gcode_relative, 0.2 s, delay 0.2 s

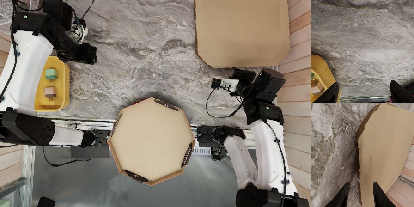R 267 -342 90, 65 1 -76, 76 -1 65, 40. L 338 264 129, -1 0 -100, -17 -98 0, 79. Camera 139 -13 739, 2 0 -100, -3 -100 0

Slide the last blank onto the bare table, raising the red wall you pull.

T1 G91 G1 X-0.5 Y-24.0 Z-8.9 A0.1 B-1.6 C-1.0 S39.8
T2 G91 G1 X0.3 Y0.0 Z0.3 A0.0 B0.0 C0.0 S80.2
